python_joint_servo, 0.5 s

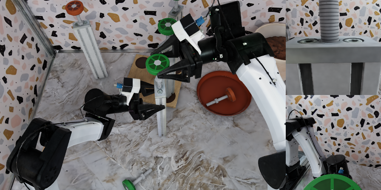R joints 20 117 126 -49 -85 -36, 353 5 410, -28 96 -6, 96 28 -2, 58. L joints -22 111 53 78 63 -17, 351 7 249, 8 -98 16, -100 -8 -1, 61. Camera 0 -10 853, 51 10 -85, 6 -100 -8
right.servo_j([0.356, 2.042, 2.206, -0.848, -1.484, -0.636])
right.gripper.move(0.058)
left.servo_j([-0.386, 1.936, 0.917, 1.359, 1.106, -0.294])
left.gripper.move(0.061)

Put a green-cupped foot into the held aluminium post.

right.servo_j([0.354, 1.983, 2.020, -0.695, -1.486, -0.631])
right.gripper.move(0.017)
left.gripper.move(0.020)
